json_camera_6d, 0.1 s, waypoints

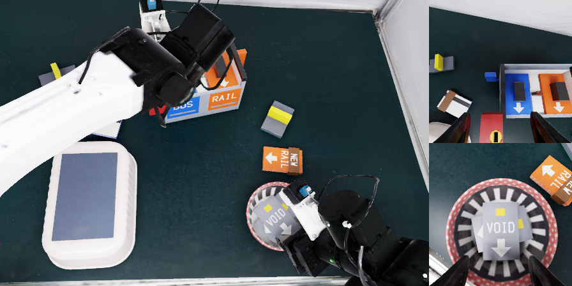R 148 159 649, -39 -1 92, 79 -51 33, 65. L -99 -139 626, -25 -35 91, 96 -21 18, 66. Camera 714, 9 -43 -90
{"right": {"position": [0.148, 0.159, 0.649], "rotation": [-0.470, -0.857, -0.211, 0.792, -0.515, 0.328], "gripper": 0.065}, "left": {"position": [-0.099, -0.139, 0.626], "rotation": [-0.132, -0.914, -0.384, 0.960, -0.214, 0.180], "gripper": 0.066}}

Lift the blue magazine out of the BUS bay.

{"right": {"position": [0.158, 0.145, 0.605], "rotation": [-0.474, -0.857, -0.203, 0.792, -0.516, 0.327], "gripper": 0.065}, "left": {"position": [-0.083, -0.148, 0.647], "rotation": [-0.113, -0.924, -0.366, 0.959, -0.197, 0.202], "gripper": 0.066}}
